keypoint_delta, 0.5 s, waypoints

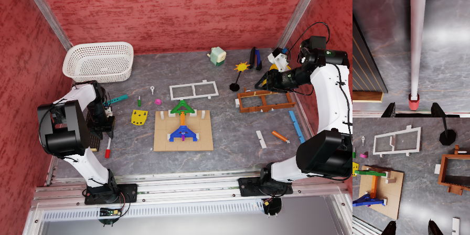R 301 589 456, -46 82 35, 89 43 15, 32. L -320 782 349, 0 94 -34, 100 0 2, 39. Camera 831, -2 87 49, 100 2 0

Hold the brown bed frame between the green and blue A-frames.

R500500500496498499504502501 L500531489506499500497499498
